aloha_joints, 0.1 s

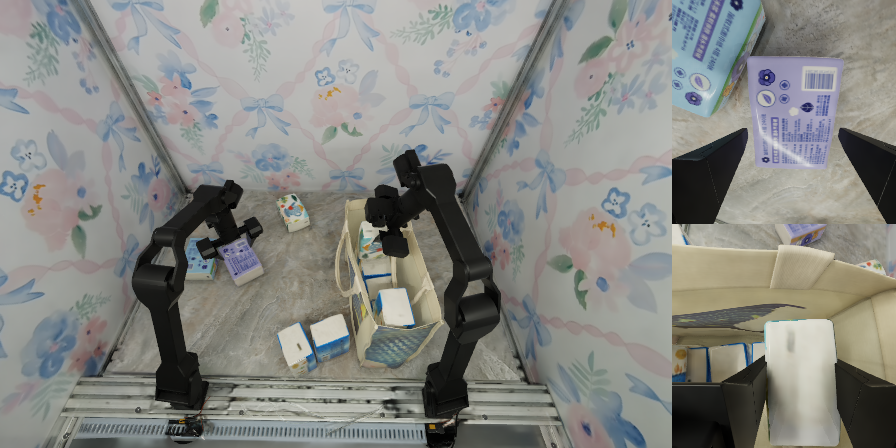R joints 15 105 115 -86 -24 -79, 342 -147 265, 12 45 -89, 98 7 17, 39. L joints -6 117 98 -72 0 -42, 388 270 93, -1 1 -100, 59 -81 -1, 85. Camera -126 -51 867, 63 1 -77, 3 -100 1
[-0.099, 2.049, 1.719, -1.250, -0.007, -0.727, 0.98, 0.254, 1.826, 2.011, -1.506, -0.420, -1.378, 0.46]

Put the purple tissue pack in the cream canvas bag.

[-0.101, 2.050, 1.686, -1.213, -0.007, -0.730, 1.00, 0.254, 1.826, 2.011, -1.506, -0.420, -1.378, 0.00]
